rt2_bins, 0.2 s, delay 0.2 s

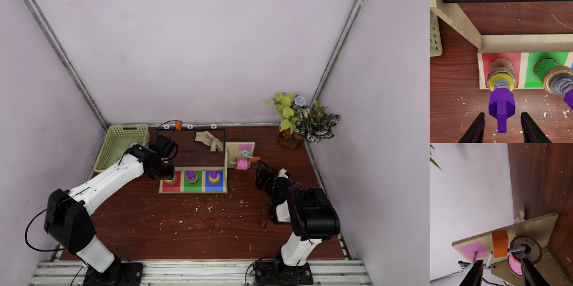R 390 -258 120, 95 26 -16, -21 17 -96, 42. L 333 141 158, 34 0 -94, -1 -100 0, 40. Camera -112 -68 900, 63 0 -77, -1 -100 -1

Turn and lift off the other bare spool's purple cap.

0 124 127 129 128 128 128 138 128 128 128 128 128 128 144
